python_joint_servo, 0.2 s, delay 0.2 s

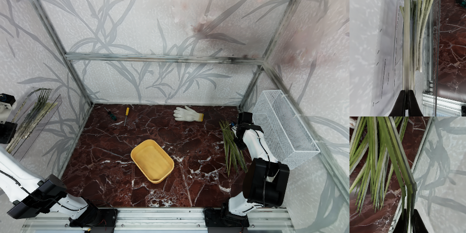R joints -13 90 68 -46 26 -41, 329 -455 148, 22 -50 -84, 33 -77 54, 6. L joints 53 89 131 -93 9 55, 206 536 423, 50 40 -77, 3 -89 -45, 6. Camera -109 -39 895, 64 -2 -77, 0 -100 3
right.servo_j([-0.222, 1.578, 1.188, -0.807, 0.456, -0.711])
right.gripper.move(0.006)
left.servo_j([0.923, 1.546, 2.287, -1.624, 0.154, 0.967])
left.gripper.move(0.006)

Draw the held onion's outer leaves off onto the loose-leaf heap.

right.servo_j([-0.318, 1.545, 0.764, -0.368, 0.502, -0.820])
right.gripper.move(0.005)
left.servo_j([0.892, 1.532, 2.118, -1.610, -0.048, 0.990])
left.gripper.move(0.003)
